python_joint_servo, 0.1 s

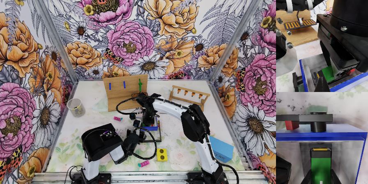R joints 41 128 102 -61 -6 -49, 320 4 36, -1 11 -99, 100 1 -1, 25. L joints -55 109 19 71 -32 -12, 285 48 62, 90 -35 -26, -36 -93 3, 0. Camera -134 67 880, 65 -1 -76, -1 -100 0
right.servo_j([0.719, 2.242, 1.780, -1.061, -0.101, -0.850])
right.gripper.move(0.025)
left.servo_j([-0.962, 1.894, 0.339, 1.245, -0.561, -0.207])
left.gripper.move(0.000)

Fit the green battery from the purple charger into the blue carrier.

right.servo_j([0.703, 2.194, 1.685, -0.908, -0.191, -0.871])
right.gripper.move(0.015)
left.servo_j([-0.963, 1.899, 0.336, 1.198, -0.562, -0.207])
